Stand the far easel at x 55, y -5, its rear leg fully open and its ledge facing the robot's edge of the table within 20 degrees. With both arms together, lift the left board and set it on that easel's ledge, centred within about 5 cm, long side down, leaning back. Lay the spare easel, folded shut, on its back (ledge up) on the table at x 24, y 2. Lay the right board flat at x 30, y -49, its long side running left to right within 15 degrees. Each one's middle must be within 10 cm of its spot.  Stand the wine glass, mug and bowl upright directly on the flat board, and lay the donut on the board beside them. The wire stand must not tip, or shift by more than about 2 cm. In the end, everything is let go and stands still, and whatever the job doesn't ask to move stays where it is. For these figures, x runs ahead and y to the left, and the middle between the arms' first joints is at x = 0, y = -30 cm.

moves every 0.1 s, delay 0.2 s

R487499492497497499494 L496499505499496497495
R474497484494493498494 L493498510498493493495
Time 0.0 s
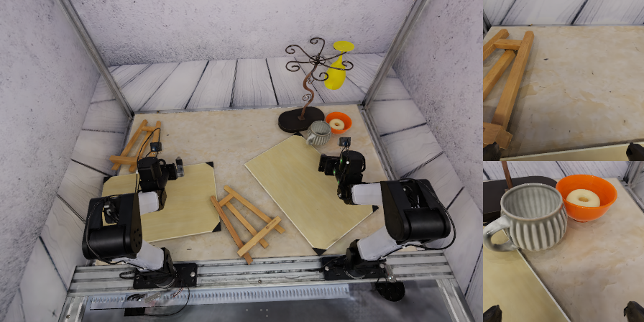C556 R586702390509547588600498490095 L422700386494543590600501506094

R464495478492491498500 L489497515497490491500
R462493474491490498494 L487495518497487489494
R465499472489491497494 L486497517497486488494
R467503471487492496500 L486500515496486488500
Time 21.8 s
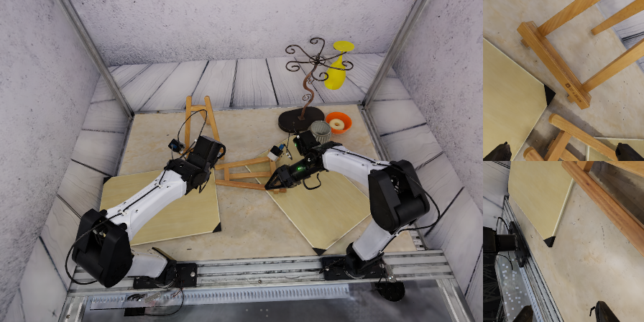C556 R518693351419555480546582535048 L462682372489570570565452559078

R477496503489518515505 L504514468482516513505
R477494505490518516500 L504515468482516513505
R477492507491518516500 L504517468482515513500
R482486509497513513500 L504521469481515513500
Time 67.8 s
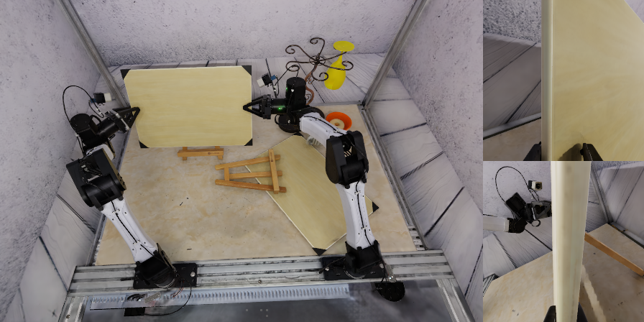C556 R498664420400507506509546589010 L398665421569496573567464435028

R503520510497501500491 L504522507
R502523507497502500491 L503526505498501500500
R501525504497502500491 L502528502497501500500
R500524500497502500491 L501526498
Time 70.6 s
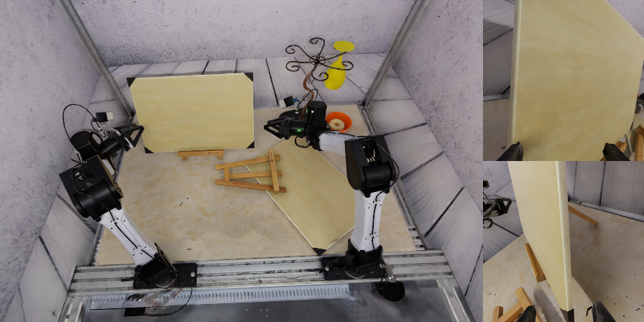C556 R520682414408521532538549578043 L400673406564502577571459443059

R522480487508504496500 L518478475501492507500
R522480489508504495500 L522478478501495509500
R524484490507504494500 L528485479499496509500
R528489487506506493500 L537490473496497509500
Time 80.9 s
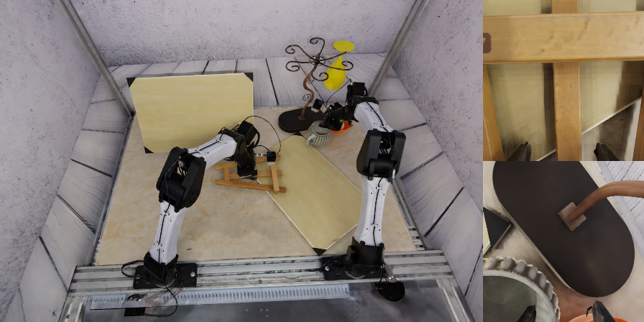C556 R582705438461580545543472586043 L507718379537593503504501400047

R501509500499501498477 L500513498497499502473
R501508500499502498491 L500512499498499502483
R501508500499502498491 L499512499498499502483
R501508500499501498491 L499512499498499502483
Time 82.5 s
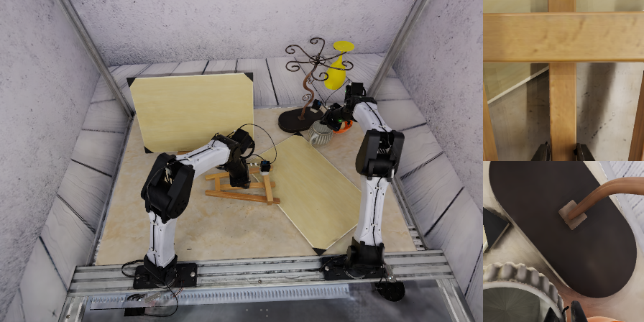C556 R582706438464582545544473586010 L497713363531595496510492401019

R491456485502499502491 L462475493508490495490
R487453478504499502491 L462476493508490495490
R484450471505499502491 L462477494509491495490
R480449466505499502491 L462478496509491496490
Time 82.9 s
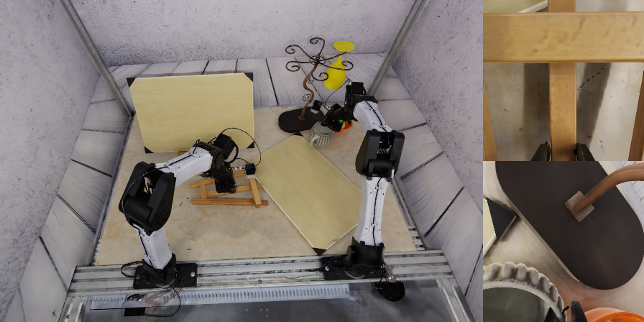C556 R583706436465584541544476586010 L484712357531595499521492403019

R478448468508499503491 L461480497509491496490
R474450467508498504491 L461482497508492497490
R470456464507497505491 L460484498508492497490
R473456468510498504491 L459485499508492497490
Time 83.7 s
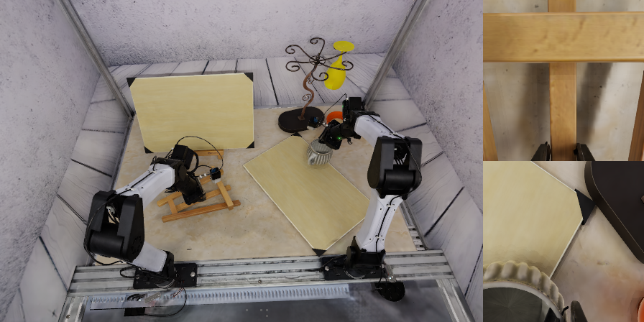C556 R575704409466587536543480588010 L456711349531595509545494411019

R485469487512499503491 L459490500507494498490
R489477497511499503491 L460492498506494498490
R492482505511500504491 L463492498506495497490
R493487506510500504491 L473501499506497497490
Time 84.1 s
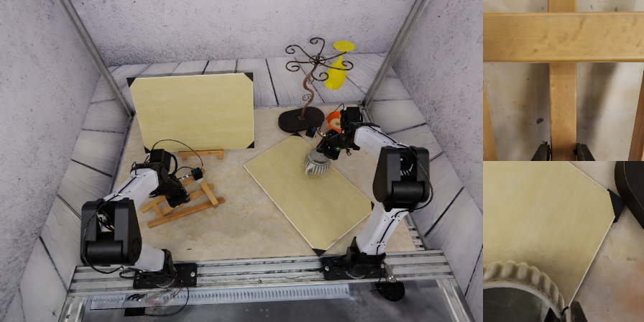C556 R571704399466586538543479588010 L439713348528595515557496418019

R493493505508499503491 L481510500506500497490
R494497503506499503491 L493514500506502497490
R494500501504499502491 L499512504506503497490
R494502499502499502491 L502505508507503498490
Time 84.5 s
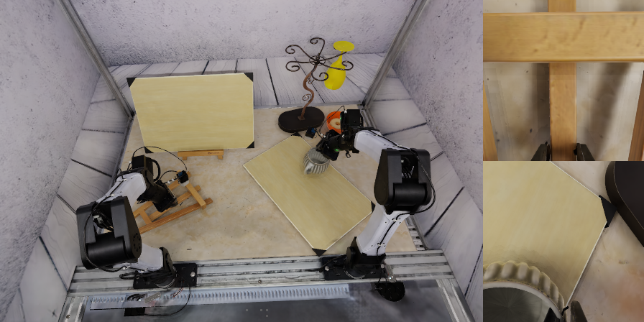C556 R571704401466583543544474586010 L431717346527595516562496422019

R494504498501499502492 L501503507506502499490
R494505498 L500503503505502500490
R494506498501498502491 L500504502504501500490
R494506497 L500505502504502500490
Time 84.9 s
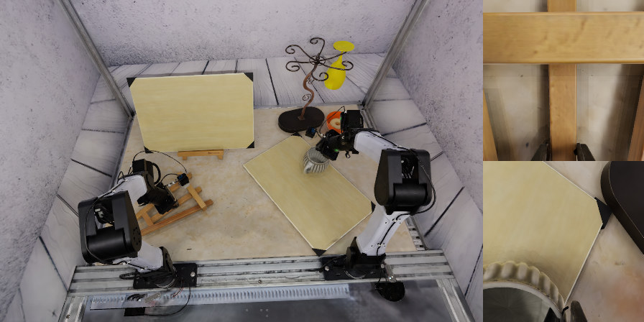C556 R571704401466582545544472585010 L431720347529594518561496421019

R494506497 L500505502504501500490
R494506497500498502531 L499505502504501500526
R494506497500498502532 L500505502504501500526
R494504496500498502524 L499504502503501500522
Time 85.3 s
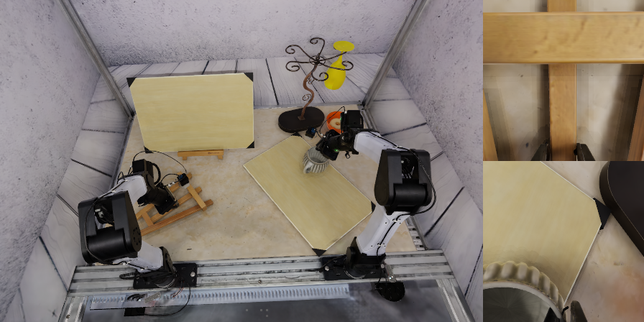C556 R570704401466582546545471585015 L431720347529594519561497421021

R500500500500500500500 L500500500500500500500
R500500500 L500500500
R500498501
R500494502
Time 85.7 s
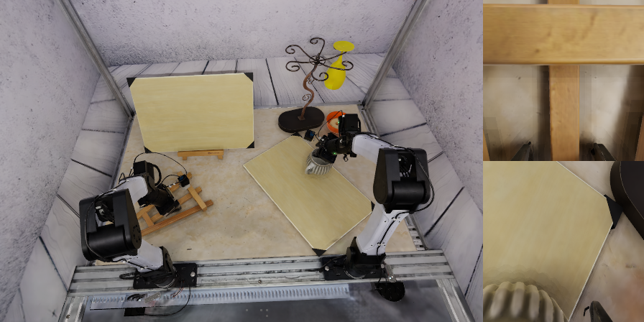C556 R570708400465583544544473586039 L431722347530594519561497421043

R500490503
R501490503
R501490503
R501485503 L500495498
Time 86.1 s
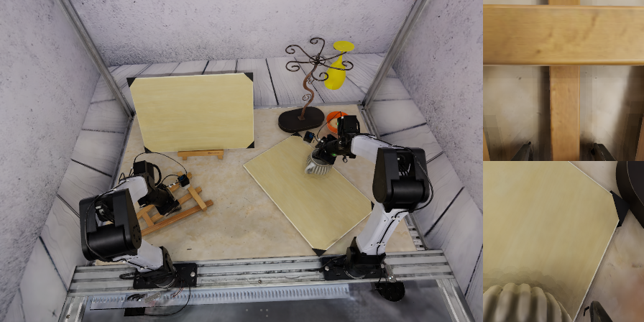C556 R570709400465583543544474586039 L431722347530594519561497421043

R501480503 L500490498
R501474503 L500482498
R501469503 L499474500
R501460504 L499464501
R501453504503500500500 L498457502
R501444503504500500500 L499452500
R500439502504500500500 L500452497
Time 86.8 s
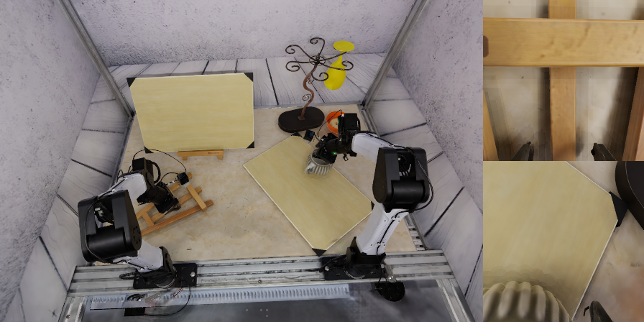C556 R570706400465584542544476586039 L431716348530594518561495421043

R500437501504500501500 L500454494
R499436501504500501500 L500456493
R499449499504499501500 L500468492
R498465495 L500478492
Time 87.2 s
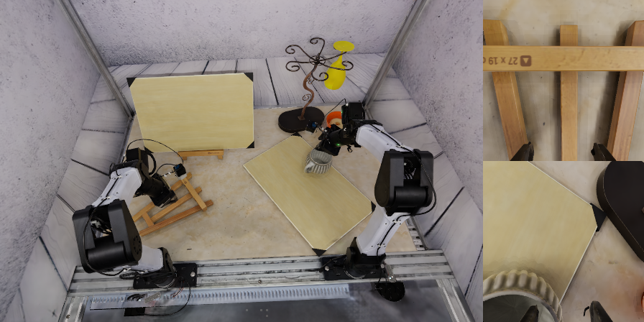C556 R570693402466584543544474586039 L431705349530594519561496421043

R498478493 L500486492
R498481495 L500487495
R498480498 L499487497503501501500
R498479499503499501500 L499488499503501501500
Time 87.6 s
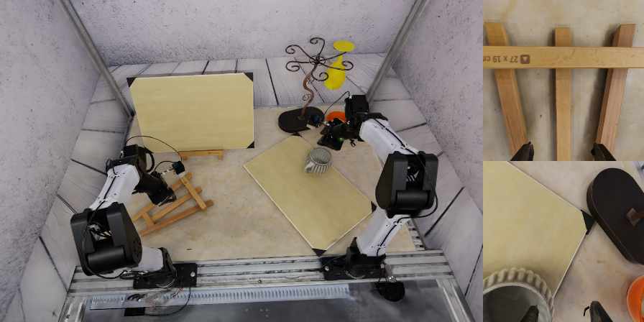C556 R570689401466584542544475586039 L431703348530594516561494421043

R498479500504499501500 L499491501
R498482501504500501500 L499496501
R498490500
R499498500
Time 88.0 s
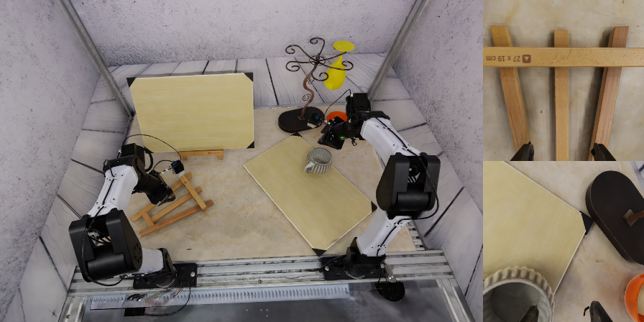C556 R570686401466583543544474586039 L431699347530594518561496421043

R499503500
R500503501
R500503501
R500503501
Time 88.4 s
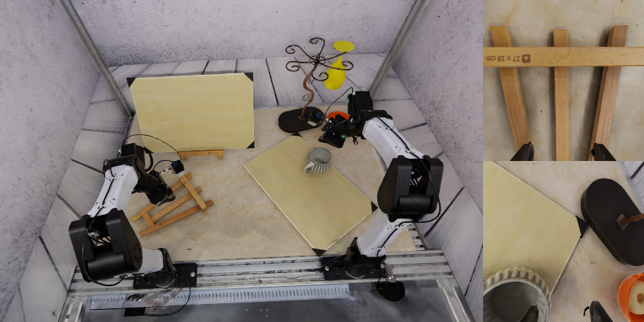C556 R570683401465582545544472585039 L431699347530594518561496421043

R500503501
R500503501
R500503501
R500503501
R500503501
R504503495497505502500 L514495504503498497505
R508502488495510503500 L527489508505497495505
R511502483493513504500 L536484510507496493500
R514502477492516505500 L541487514506496490514
R517500474492518505500 L543492517505497488514
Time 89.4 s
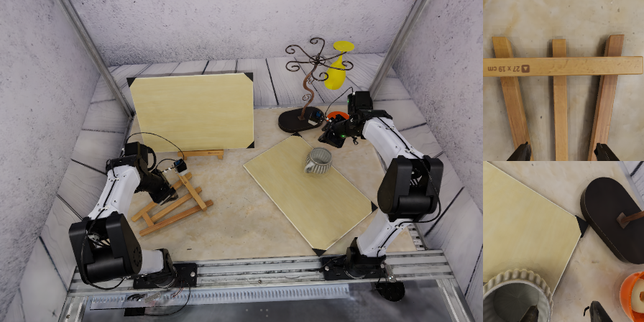C556 R570684400465582545548475584039 L435697348530593521560499420047

R519498473493519504500 L544496519503498488508
R520499474494519504505 L545499522502499488512
R519501473493519504505 L545502524502499487511
R520503473493519504500 L544501526502499487506
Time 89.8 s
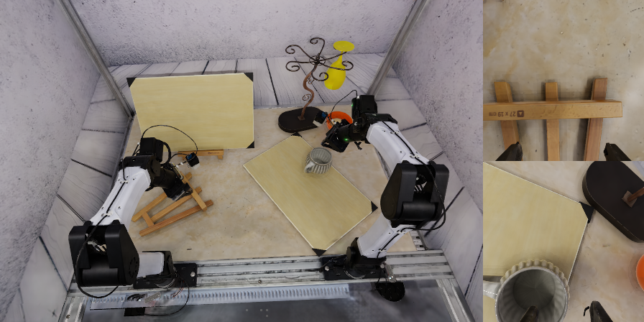C556 R573684395466584543561484578040 L448694353536589526559500419063

R520503473493520504506 L544500529503499487511
R520504472493520503506 L545500530503499487511
R519504473493520503500 L545500531503499487506
R519505473493520503505 L545502530503498487511
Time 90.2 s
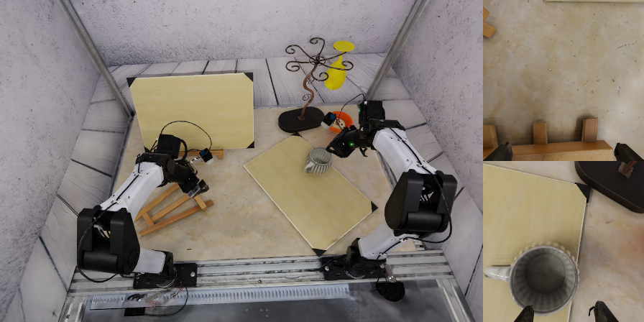C556 R578684388470585543575493565049 L462697360545585526557495418081

R519506473494520503505 L545504531503498487511
R519507473494520503500 L545505530503498486507
R519507473494520503505 L544508530502498486500
R519507474494520503505 L544509530502498485500
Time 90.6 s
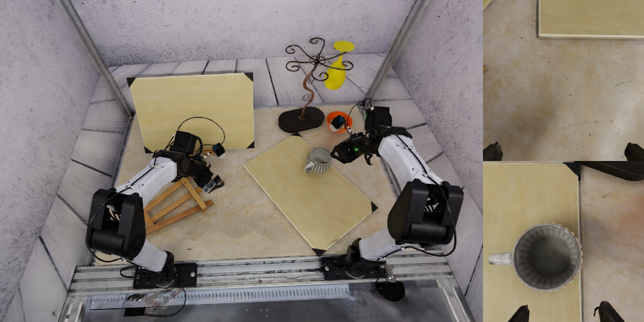C556 R582685383473586543585500553053 L472699366552582526556491418091

R519508474494520503500 L544509530502498485500
R519509473494520503505 L543513529501497485500
R518510473494520503505 L542515527501497484500
R518510473495520503500 L541517526501496484500
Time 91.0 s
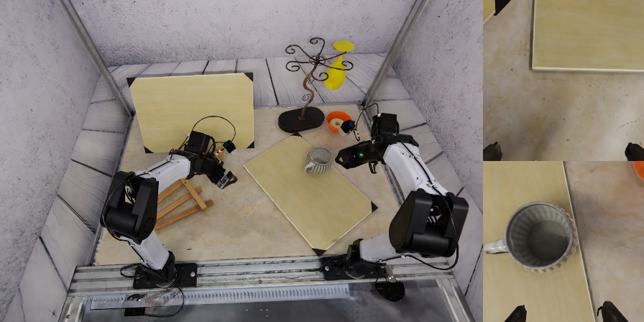C556 R587686377477587543593506537059 L484705373559576526556485419092

R519511471494522504505 L530509520502497487500
R521513469494524504505 L520500515503498490500
R522514468494527504507 L512492511503499493500
R522515468493528505505 L508493508503500495500
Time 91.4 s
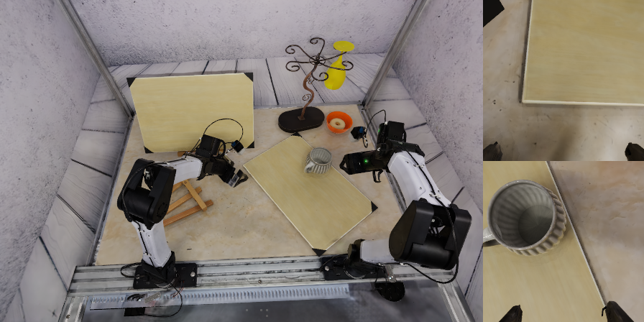C556 R592689369481588543598513516066 L493712379565570528557479421092

R522516469494528505507 L507496505501500496500
R522516470494528505505 L506497504501501496500
R520518470494528505507 L505498503501501497500
R520518472495528504500 L504500502
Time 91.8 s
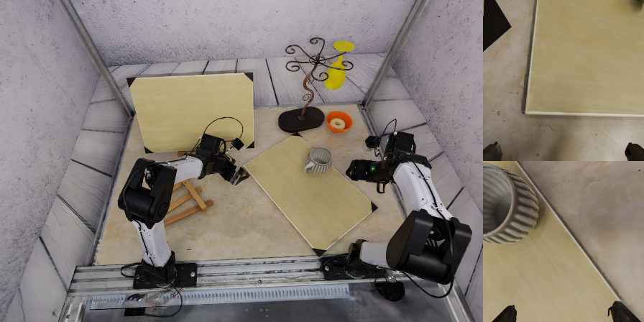C556 R598692362486590542598519492074 L494711380567568530557479421092

R520519473495529504500 L502501501
R520519474495529504500
R521518477496529503500
R521519479497528503500
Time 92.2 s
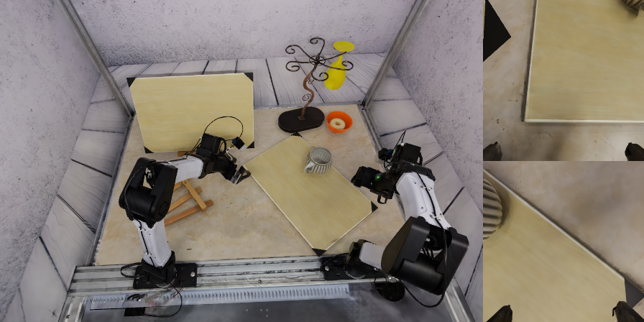C556 R603697355490591539590525465079 L495710381568567530556478420092

R516514485498521501500
R515513487499519501500
R515512489499518500500
R514514487499518500500
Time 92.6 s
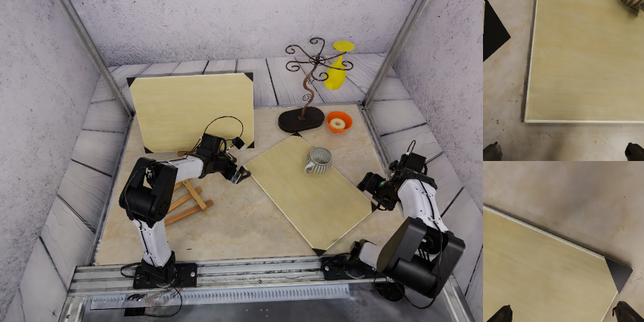C556 R608702349494593537577528443079 L495710381568566530556478420092

R512511489499514499500
R510510491499512499500
R511509492499511498500
R511511491498511499500
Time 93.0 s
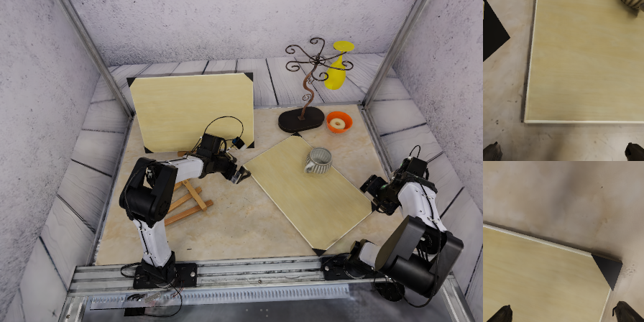C556 R610705347497593537567529431079 L495710381569566530556478420092

R510512490498511499500
R510513490498511499500
R509514489497511499500
R508512490497508499500
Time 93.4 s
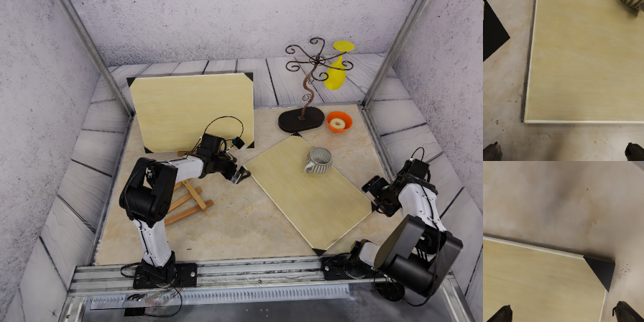C556 R612706347498593537561530426079 L495710381569566530556478420092

R507509492498506498500
R506508493498504498500
R505507493498503497500
R504507493498502497500
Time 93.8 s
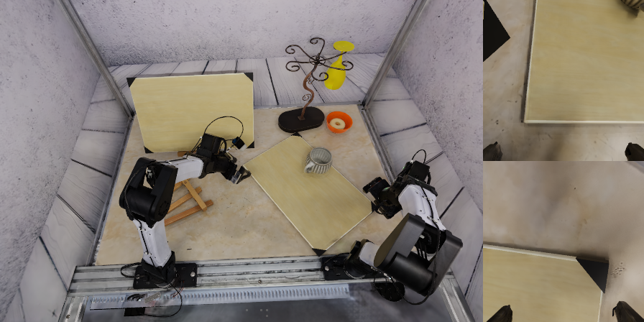C556 R613707346499593536555531423079 L495710381569566530556478420092

R504508492498502497500
R503506493498502498500
R503502497
R503498500
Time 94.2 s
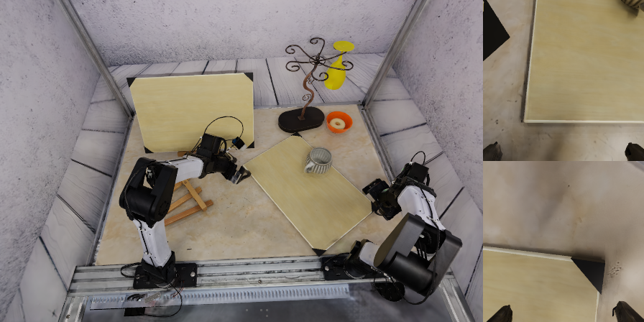C556 R613709345500594535555529421079 L495710381568567530556478420092

R502498500
hold
hold
hold
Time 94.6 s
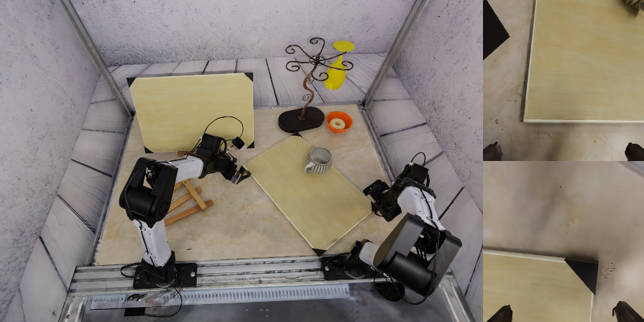C556 R614709344502594535554528421079 L495710381568567530556478420092

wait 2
R498507502 L506508506
R498514503 L513516512
R498520503 L518521515
R498523502 L519520516
